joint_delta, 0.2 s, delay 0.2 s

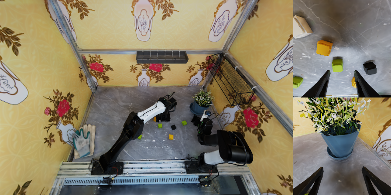R joints -9 84 10 52 10 8, 332 -384 77, 88 -31 -36, -35 -93 -7, 92. L joints -51 142 132 -77 0 -52, 311 -76 59, 3 -3 -100, 1 -100 3, 57. Camera -133 58 885, 64 -1 -77, -2 -100 0

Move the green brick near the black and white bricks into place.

L500514515467507505499
